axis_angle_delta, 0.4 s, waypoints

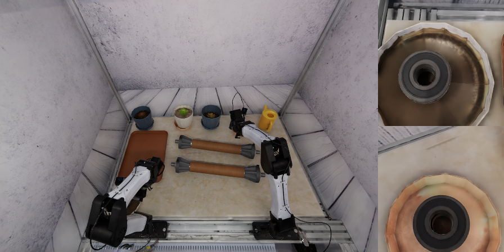R 576 -236 93, 66 -31 -68, -42 -91 1, 67. L 155 378 100, -6 66 -75, 100 5 -3, 73. Camera -123 50 924, 65 5 -76, 1 -100 -5

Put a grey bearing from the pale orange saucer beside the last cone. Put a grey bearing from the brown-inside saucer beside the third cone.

right rotation: -0.74 -0.21 -0.63 0.1; gripper: 6.8
left position: -2.1 1.9 -0.3; rotation: 0.36 -0.09 0.93 6.7; gripper: 7.2
